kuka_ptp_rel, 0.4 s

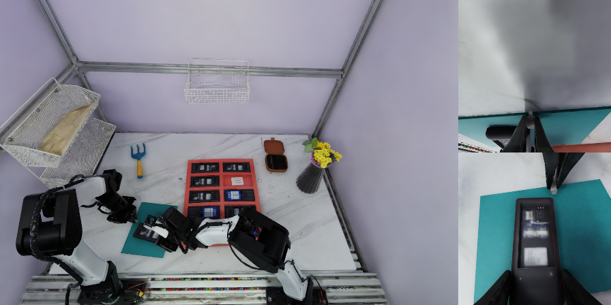R joints 67 120 70 5 -7 -8, 187 184 22, 15 68 -72, 97 -22 -1, 55. L joints 12 97 53 -53 13 -66, 247 316 19, -7 -25 -97, 98 -20 -1, 9. Camera -98 -54 862, 65 0 -76, 3 -100 3

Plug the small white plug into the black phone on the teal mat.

R: GRIP(40.4)
L: PTP_REL {A1 1.02, A2 -2.60, A3 -3.03, A4 0.21, A5 -0.13, A6 1.02}
L: GRIP(0.0)
